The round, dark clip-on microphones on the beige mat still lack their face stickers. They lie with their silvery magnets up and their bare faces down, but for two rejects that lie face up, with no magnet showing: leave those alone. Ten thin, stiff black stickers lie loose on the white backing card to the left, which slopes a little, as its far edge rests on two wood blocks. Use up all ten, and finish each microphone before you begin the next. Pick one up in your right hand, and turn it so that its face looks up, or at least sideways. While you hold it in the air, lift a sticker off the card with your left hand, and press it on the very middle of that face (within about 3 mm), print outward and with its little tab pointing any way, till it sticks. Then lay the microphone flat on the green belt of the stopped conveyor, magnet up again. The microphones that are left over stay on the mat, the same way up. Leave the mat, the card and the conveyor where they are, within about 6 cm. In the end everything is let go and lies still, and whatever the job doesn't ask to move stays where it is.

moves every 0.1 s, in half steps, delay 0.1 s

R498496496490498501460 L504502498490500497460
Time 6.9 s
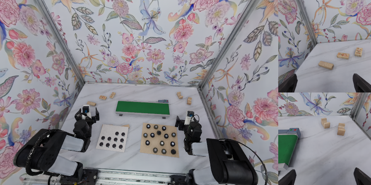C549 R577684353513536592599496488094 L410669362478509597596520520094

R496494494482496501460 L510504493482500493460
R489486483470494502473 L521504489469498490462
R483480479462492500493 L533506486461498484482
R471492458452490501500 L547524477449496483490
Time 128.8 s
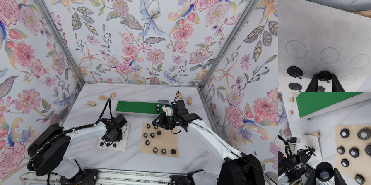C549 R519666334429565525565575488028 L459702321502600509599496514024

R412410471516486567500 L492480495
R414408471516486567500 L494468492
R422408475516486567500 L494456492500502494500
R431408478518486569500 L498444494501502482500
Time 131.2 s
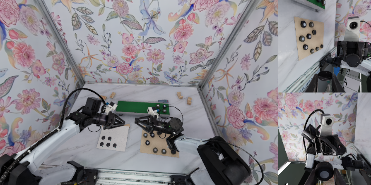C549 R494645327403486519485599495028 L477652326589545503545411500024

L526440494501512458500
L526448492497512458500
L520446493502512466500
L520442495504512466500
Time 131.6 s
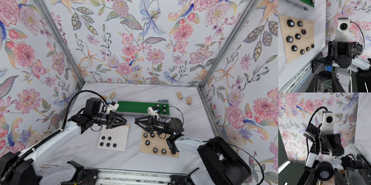C549 R494644326403486518485599497028 L480650326595532500532405504024

L518442493504512464500
L515450491504510472500
L513452491507508478500
L512446493511508483500
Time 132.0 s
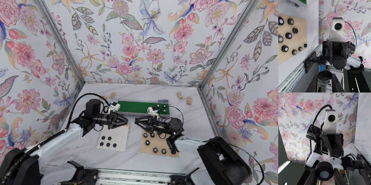C549 R494644326403486518485599497028 L481648327598522498522403507023

L507454490511508487500
L505460488509508489500
L505464488509508491500
L505464488509508491500
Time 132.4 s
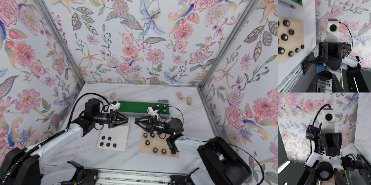C549 R494644326403486518485599497028 L482646328598519499519402506023

L503468488510508493500
L503472490510506493500
L502476494508504496500
L502480498508502498500
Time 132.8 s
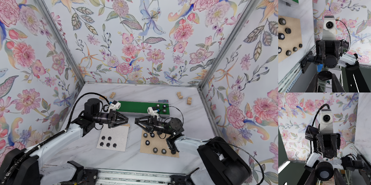C549 R494644326403486518485599497028 L482644326599516496516401503024

L502488502
L502492502
hold
hold
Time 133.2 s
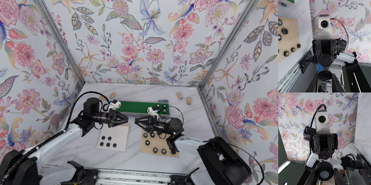C549 R494645326403486518485599496028 L483642326599515496515401501023

hold
hold
hold
hold
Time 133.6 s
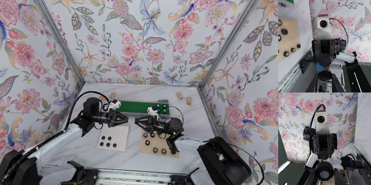C549 R494645326403486518485599496028 L483642326599515496515401501023

hold
hold
hold
hold
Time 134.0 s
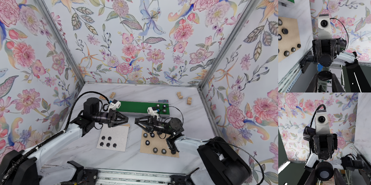C549 R494645326403486518485599496028 L482642326599515496515401501023

L506500500
L514500495
L518500495
L518500499
L516500505
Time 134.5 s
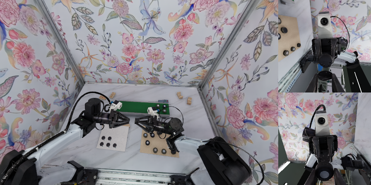C549 R494645326403486518485599496028 L485642324599516495516401501023

L512502507
L514504507
L517506509
L515508509
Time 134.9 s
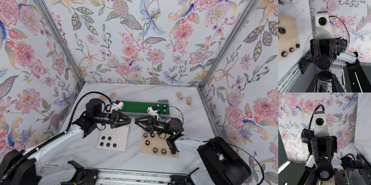C549 R494645326403486518485599496028 L487641324599516495516401500023

L509510509
L505510512
L503508510
L502508508
